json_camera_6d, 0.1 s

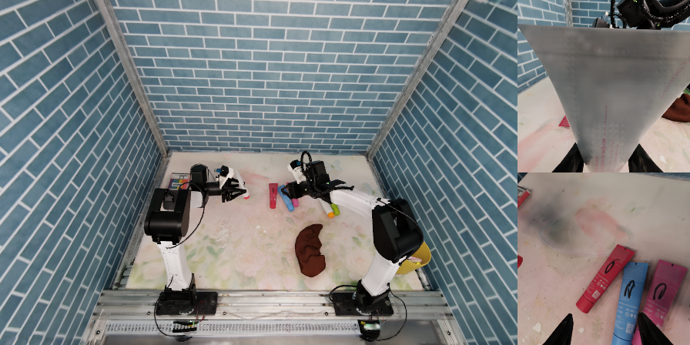R 129 69 958, -56 7 83, 80 -24 56, 57. L -66 62 913, 98 -5 19, 16 70 -70, 37. Camera 893, 3 -64 -77
{"right": {"position": [0.129, 0.069, 0.958], "rotation": [-0.233, -0.969, -0.078, 0.795, -0.236, 0.558], "gripper": 0.057}, "left": {"position": [-0.066, 0.062, 0.913], "rotation": [0.099, -0.713, -0.694, 0.164, 0.700, -0.695], "gripper": 0.037}}

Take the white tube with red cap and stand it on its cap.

{"right": {"position": [0.119, 0.074, 0.971], "rotation": [-0.196, -0.979, 0.053, 0.883, -0.153, 0.443], "gripper": 0.058}, "left": {"position": [-0.099, 0.076, 0.897], "rotation": [0.115, -0.693, -0.712, 0.166, 0.720, -0.674], "gripper": 0.030}}
